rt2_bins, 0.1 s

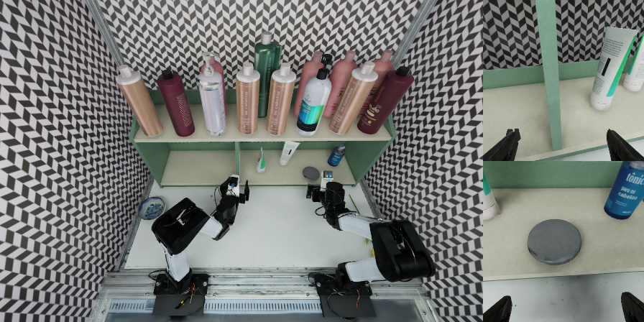R 385 -290 99, 87 -8 -48, -6 -100 5, 94. L 381 93 146, 98 -19 -6, -19 -98 -1, 80. Camera -110 65 899, 63 1 -78, 0 -100 -1

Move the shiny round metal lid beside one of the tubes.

0 130 129 126 129 134 130 0 130 117 129 128 127 125 42
